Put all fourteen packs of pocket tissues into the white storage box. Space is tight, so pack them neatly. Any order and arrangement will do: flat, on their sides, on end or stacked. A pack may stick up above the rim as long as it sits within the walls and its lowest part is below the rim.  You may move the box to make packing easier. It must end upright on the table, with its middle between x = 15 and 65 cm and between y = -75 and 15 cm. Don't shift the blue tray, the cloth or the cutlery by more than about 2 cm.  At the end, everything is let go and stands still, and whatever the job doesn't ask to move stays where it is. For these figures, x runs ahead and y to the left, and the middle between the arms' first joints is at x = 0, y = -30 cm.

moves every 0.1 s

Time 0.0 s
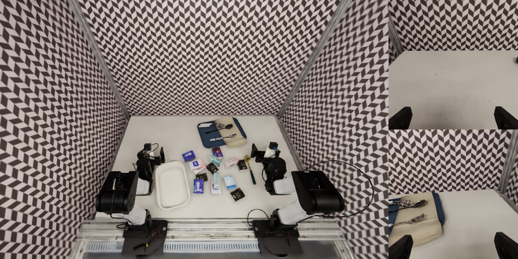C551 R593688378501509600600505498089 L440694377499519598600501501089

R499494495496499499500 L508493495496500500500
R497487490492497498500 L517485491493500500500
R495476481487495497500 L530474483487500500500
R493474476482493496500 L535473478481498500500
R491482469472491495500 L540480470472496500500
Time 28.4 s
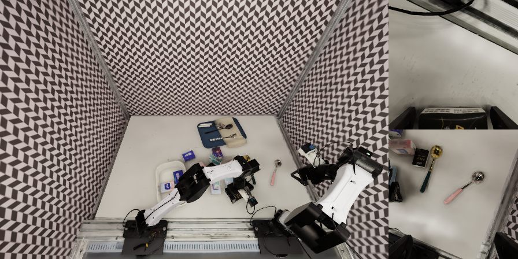C551 R615667328479588544592503538089 L556721313515591463410498457080

L499498507503499500463
L499498506503499500463
L497498504502499501480
L498497503501499501490
L498497502501500500490
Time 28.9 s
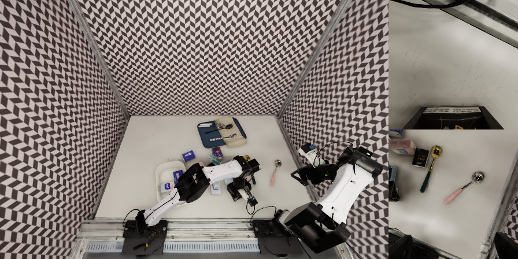C551 R615667328479588544592503538089 L556721315516592465410499456054

L499497501500500500490
L499466501
L499435500
L496417500500497497490
L488419496499495496490
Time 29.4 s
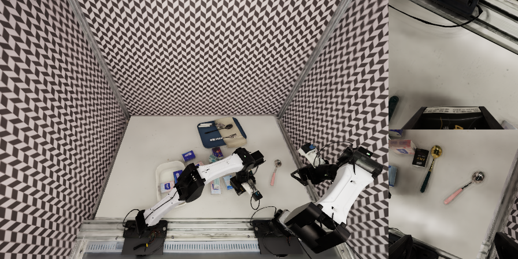C551 R615667328479588544592503538089 L558703317521593470411505454054

L456444493496483502490
L439458496495472505490
L424474501495461503490
L428482510500454496490
L429492514502450494490
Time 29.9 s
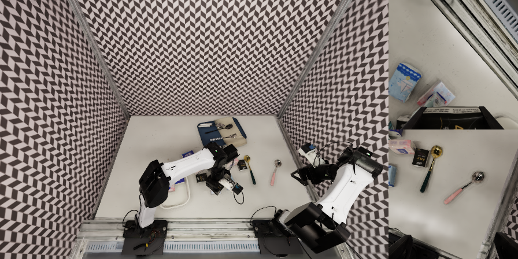C551 R615667328479588543592503538089 L524691315523594474438493422054

L434495517504449493490
L437496519504448493490
L434498519504448493490
L437508518503452494490
L441517517503457495490
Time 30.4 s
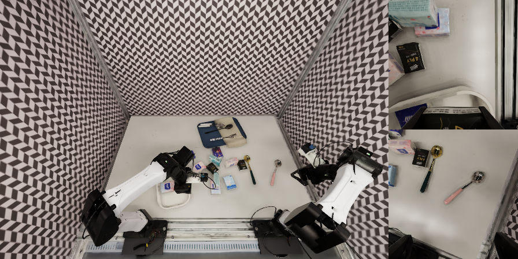C551 R615667328479588543592503538089 L490692319535594499501498400054

L465527514502471496490
L486533511502484497490
L504522511502494497490
L510509512503498496490
L513498513504500495490
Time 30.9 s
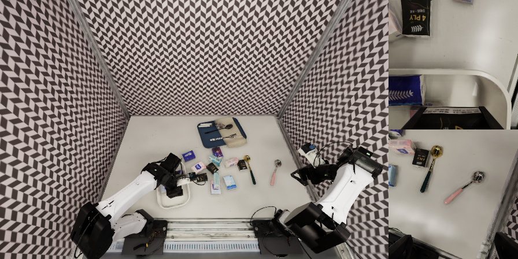C551 R615667328479588543592503538089 L481702320534594506522498403054

L511498509503501496490
L509498507502501496490
L509499506502502497490
L508499504501502497490
L506499502
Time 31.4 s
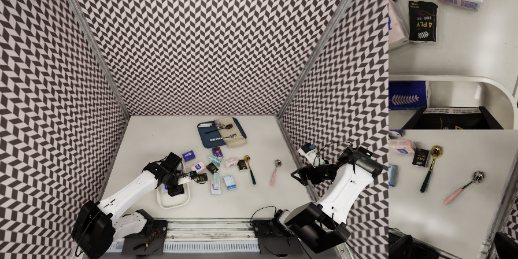C551 R615667328479588543592503538089 L483702322535593508522500403054

L504498501
L503497500
L503498499
L502498499
hold
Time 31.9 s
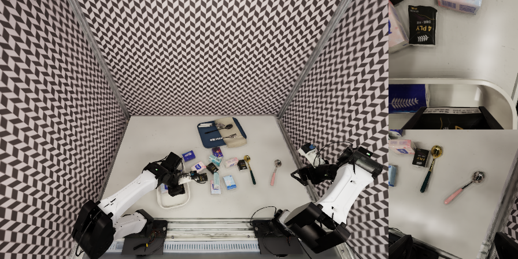C551 R615667328479588543592503538089 L483702322537593507522499402053

hold
hold
hold
L500509501
L500520502
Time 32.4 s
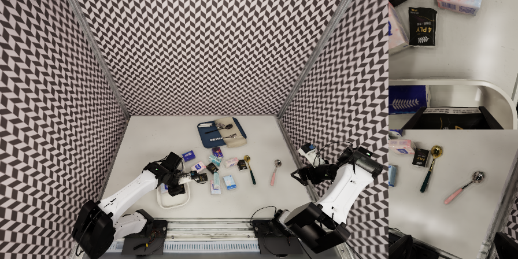C551 R615667328479588543592503538089 L484702322537592508521499402053

L499529501
L498535498
L499532500
L500529502
L500525502
